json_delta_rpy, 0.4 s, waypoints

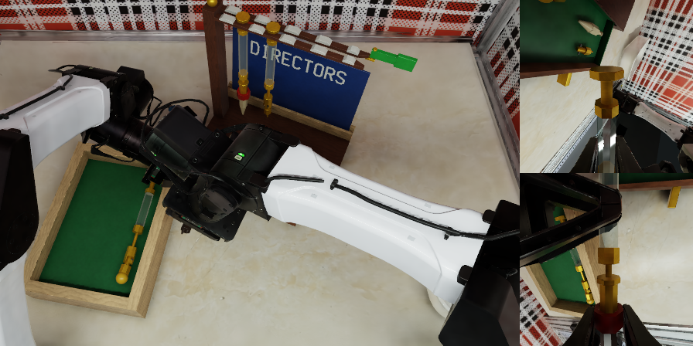R 244 77 153, 14 34 -93, -39 -84 -37, 23. L 324 60 124, -31 -85 -43, 15 -49 86, 14. Camera -6 0 755, 47 -4 -88, -2 -100 3

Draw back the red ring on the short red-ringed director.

{"right": {"position": {"x": 30.5, "y": -7.4, "z": -10.7}, "grip": 0.21}, "left": {"position": {"x": 0.1, "y": -0.5, "z": 0.0}, "rotation": {"roll": -0.1, "pitch": 0.0, "yaw": -0.1}, "grip": 0.00}}
